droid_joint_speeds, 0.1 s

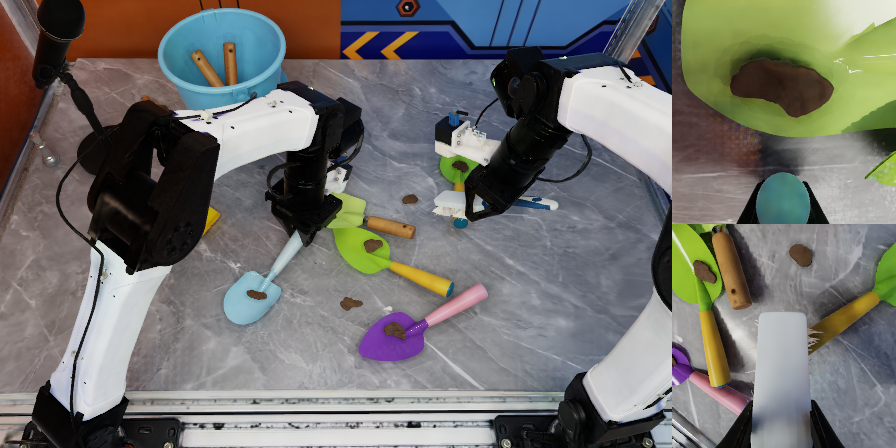R joints 11 99 76 -63 -11 -34, 312 -212 111, 3 20 -98, 72 -69 -12, 32. L joints -38 133 105 -72 2 -2, 317 56 22, -15 10 -98, -58 -82 0, 23. Camera -116 4 720, 55 -1 -84, -1 -100 0

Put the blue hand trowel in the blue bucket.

[0.00, 0.00, 0.00, 0.00, 0.00, 0.00, 1.00, 0.00, -0.09, 0.26, -0.33, 0.00, 0.00, 1.00]
